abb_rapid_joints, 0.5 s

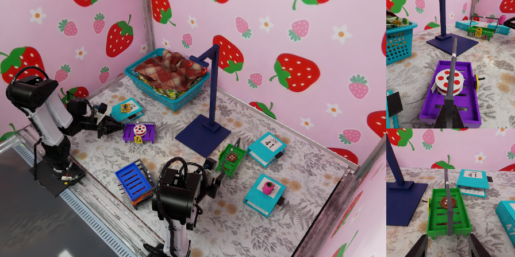R joints 28 97 9 75 22 5, 331 -199 88, 97 9 -22, 9 -100 0, 48. L joints 21 89 3 54 65 29, 257 244 70, 67 -71 -22, -72 -69 1, 8. Camera -173 -534 1025, 49 43 -76, 65 -76 -1
T_ROB_R: MoveAbsJ [28.3,96.9,8.7,75.1,22.0,4.8], vmax, fine, tool0;
T_ROB_R: g_MoveTo 47.9;
T_ROB_L: MoveAbsJ [21.0,89.1,3.3,53.6,64.7,29.1], vmax, fine, tool0;
T_ROB_L: g_MoveTo 7.6;

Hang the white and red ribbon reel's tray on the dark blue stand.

T_ROB_R: g_MoveTo 48.9;
T_ROB_L: MoveAbsJ [16.0,70.6,12.0,28.2,63.9,27.7], vmax, fine, tool0;
T_ROB_L: g_MoveTo 0.0;
